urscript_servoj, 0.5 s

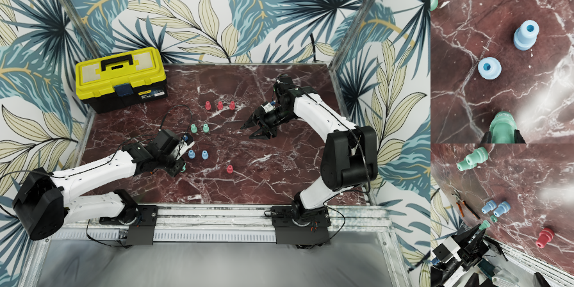R joints 12 90 66 -58 -47 36, 266 -121 151, -7 73 -68, -38 -65 -66, 44. L joints -44 63 31 -30 -1 0, 184 128 64, 32 -31 -89, -70 -71 -1, 17. Camera -159 -24 879, 46 2 -89, 1 -100 -2
servoj([0.2142, 1.5637, 1.1446, -1.0072, -0.8179, 0.6288]) # right
rq_move(133) # right
servoj([-0.7666, 1.1028, 0.5465, -0.5251, -0.0215, 0.0055]) # left
rq_move(208) # left

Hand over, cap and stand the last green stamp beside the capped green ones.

servoj([0.2142, 1.5637, 1.1446, -1.0084, -0.8179, 0.6288]) # right
rq_move(131) # right
servoj([-0.7707, 1.2429, 0.5459, -0.5215, -0.0234, 0.0011]) # left
rq_move(255) # left
